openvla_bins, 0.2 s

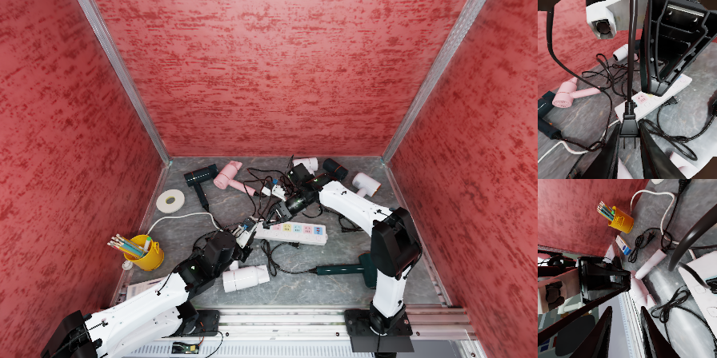R -2 144 756, -81 56 17, 26 8 96, 36. L -63 178 761, 47 -32 82, 79 58 -22, 26. Camera 877, 0 -62 -78

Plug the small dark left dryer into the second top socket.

128 128 128 128 128 128 97 128 128 128 128 128 128 1
